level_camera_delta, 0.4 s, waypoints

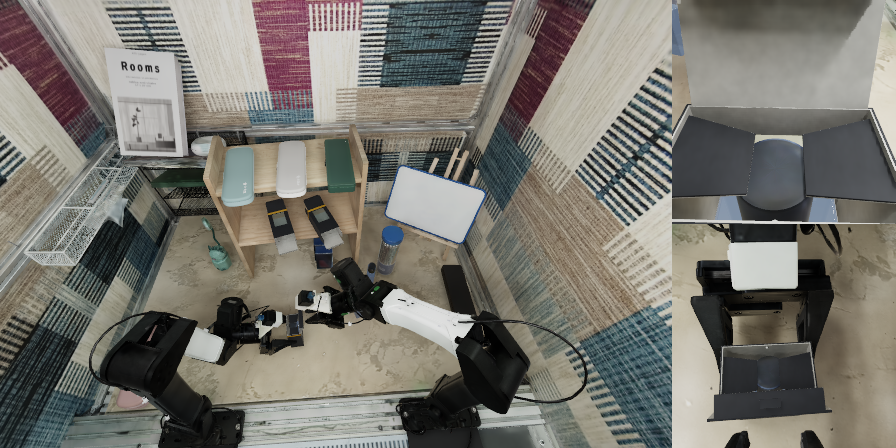R -73 754 303, -79 61 -4, -9 -5 99, 23. L -134 843 295, 95 27 14, 15 -1 -99, 61. Camera 900, 0 77 64, 100 0 0

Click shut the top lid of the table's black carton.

R506509500498501498499 L500500500500500500498
